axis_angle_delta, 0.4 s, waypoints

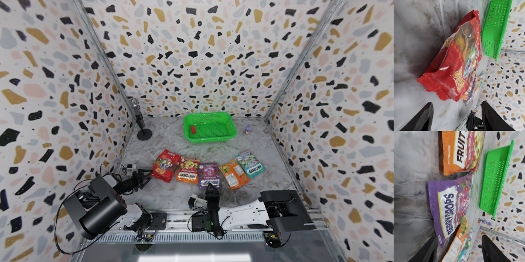R 135 -22 67, 88 2 -47, 47 2 88, 51. L 213 319 70, 59 -66 -47, 32 -35 88, 59. Camera -57 64 791, 64 -2 -77, -1 -100 2

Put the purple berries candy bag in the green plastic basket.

right position: 0.3 -0.9 -4.2; rotation: -0.24 0.50 0.83 0.7; gripper: 5.0
left position: -0.1 -0.1 0.0; rotation: -0.69 0.69 0.24 0.7; gripper: 5.9
